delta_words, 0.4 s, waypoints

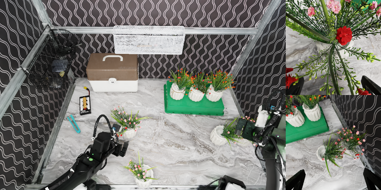R 449 616 327, 26 71 65, 93 0 -37, 98. L -118 818 373, 36 59 72, 89 0 -45, 100. Camera 894, 1 77 63, 100 -1 0

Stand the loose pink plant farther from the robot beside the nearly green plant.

R open 2 L right 28 down 15 away 54 tipaway 2 tipright 1 open 1
